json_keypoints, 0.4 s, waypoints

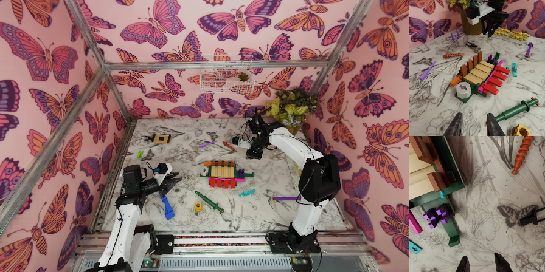R 368 -165 125, 15 11 -98, 92 -38 10, 24. L 225 186 184, 48 -84 -27, -87 -50 0, 28. Camera -120 61 885, 63 1 -78, -1 -100 -2
{"right": {"points": [349.9, -177.6, 243.3, 348.1, -156.4, 123.2, 388.4, -172.8, 127.7]}, "left": {"points": [167.5, 286.4, 216.7, 203.8, 174.2, 184.0, 245.5, 198.0, 183.9]}}

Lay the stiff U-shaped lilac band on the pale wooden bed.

{"right": {"points": [394.1, -220.1, 233.6, 429.9, -181.0, 123.8, 458.0, -213.3, 130.0]}, "left": {"points": [167.4, 286.2, 216.9, 204.1, 174.2, 184.3, 244.9, 197.5, 184.2]}}
